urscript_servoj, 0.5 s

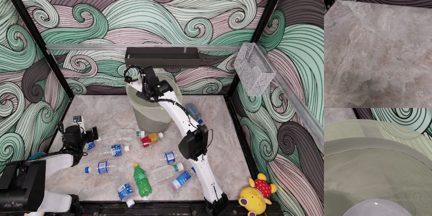R joints 33 137 150 -53 5 -41, 527 26 272, 69 35 -63, 72 -43 55, 48. L joints 3 82 26 28 -7 -3, 384 335 112, 88 15 -46, 16 -99 -1, 94. Camera -128 -64 881, 65 -1 -76, -1 -100 1
servoj([0.5842, 2.3922, 2.6136, -0.9181, 0.0800, -0.7118]) # right
rq_move(126) # right
servoj([0.0453, 1.4377, 0.4598, 0.4934, -0.1270, -0.0598]) # left
rq_move(0) # left

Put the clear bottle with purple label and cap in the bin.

servoj([0.5131, 2.5528, 2.6369, -0.8633, -0.0810, -0.3181]) # right
rq_move(242) # right
